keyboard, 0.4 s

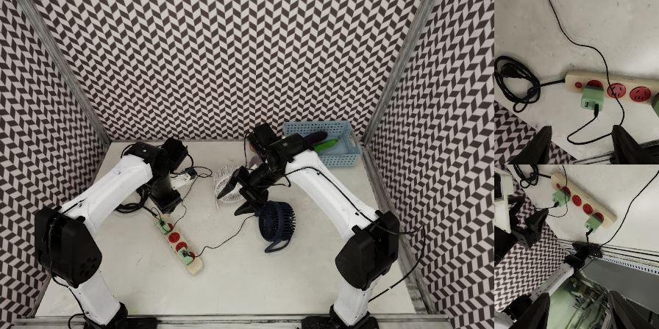R -52 607 369, -71 67 -20, 68 60 -42, 60. L -266 711 438, -20 97 12, 67 22 -71, 61. Camera 875, -1 77 64, 100 1 0

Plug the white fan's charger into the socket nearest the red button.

L> a1 f1 s2
